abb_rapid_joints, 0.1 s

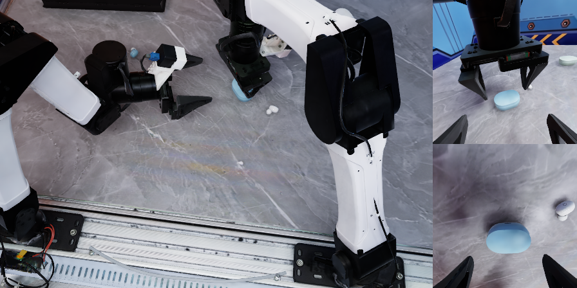R joints 34 127 108 -72 0 90, 358 -67 60, 0 0 -100, -84 -55 0, 78. L joints -26 113 33 70 43 12, 324 16 87, 35 -93 -13, -94 -34 -10, 87. Camera -99 -70 701, 42 5 -91, 13 -99 0
T_ROB_R: MoveAbsJ [33.8,126.9,107.8,-71.5,0.1,90.1], vmax, fine, tool0;
T_ROB_R: g_MoveTo 78.0;
T_ROB_L: MoveAbsJ [-26.1,113.4,33.1,69.7,42.6,12.4], vmax, fine, tool0;
T_ROB_L: g_MoveTo 87.3;

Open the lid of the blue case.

T_ROB_R: MoveAbsJ [33.3,126.7,104.7,-68.3,0.4,89.0], vmax, fine, tool0;
T_ROB_R: g_MoveTo 77.0;
T_ROB_L: MoveAbsJ [-26.1,113.3,33.0,69.2,42.4,12.3], vmax, fine, tool0;
T_ROB_L: g_MoveTo 87.6;
